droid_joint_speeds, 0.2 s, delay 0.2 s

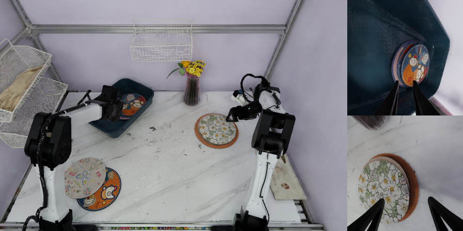R joints -17 141 122 -65 -29 -37, 502 -368 52, 23 44 -87, 40 -86 -32, 83. L joints -14 121 87 -18 -11 -85, 532 211 76, 63 5 -77, 75 -27 60, 25. Camera -129 -74 824, 64 1 -76, 0 -100 0

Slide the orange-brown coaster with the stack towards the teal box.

[0.00, 0.03, -0.05, 0.07, -0.01, -0.01, 0.09, 0.00, 0.00, 0.00, 0.00, 0.00, 0.00, 0.72]
